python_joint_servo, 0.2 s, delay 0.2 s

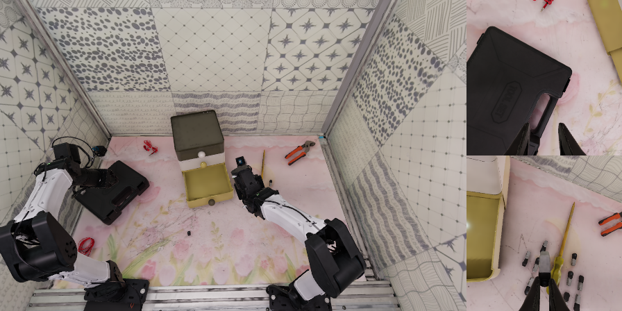R joints 36 89 56 -14 27 4, 373 -130 143, 75 -1 -66, 23 -93 28, 10. L joints 25 88 70 -51 20 23, 341 394 159, 46 -18 -87, -8 -98 17, 31. Camera -91 -79 908, 61 2 -79, 4 -100 1
right.servo_j([0.631, 1.547, 0.973, -0.236, 0.474, 0.064])
right.gripper.move(0.010)
left.servo_j([0.430, 1.529, 1.227, -0.882, 0.353, 0.395])
left.gripper.move(0.031)

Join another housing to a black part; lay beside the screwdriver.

right.servo_j([0.238, 1.878, 1.422, -0.828, 0.120, 0.172])
right.gripper.move(0.000)
left.servo_j([0.514, 1.984, 1.766, -1.311, -0.125, 0.485])
left.gripper.move(0.032)
